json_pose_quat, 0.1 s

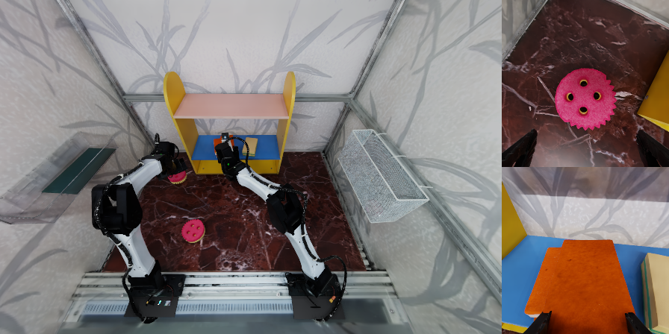R 560 59 215, 94 14 -30, 15 -99 0, 56. L 495 359 109, 46 28 -84, 52 -85 0, 95. Camera -50 -59 799, 64 0 -77, 0 -100 0
{"right": {"position": [0.560, 0.059, 0.215], "rotation": [0.043, -0.803, -0.063, -0.592], "gripper": 0.056}, "left": {"position": [0.495, 0.359, 0.109], "rotation": [0.074, -0.924, -0.259, -0.272], "gripper": 0.095}}

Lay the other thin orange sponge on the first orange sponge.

{"right": {"position": [0.559, 0.068, 0.221], "rotation": [0.051, -0.796, -0.068, -0.599], "gripper": 0.038}, "left": {"position": [0.492, 0.356, 0.095], "rotation": [0.067, -0.932, -0.256, -0.248], "gripper": 0.096}}
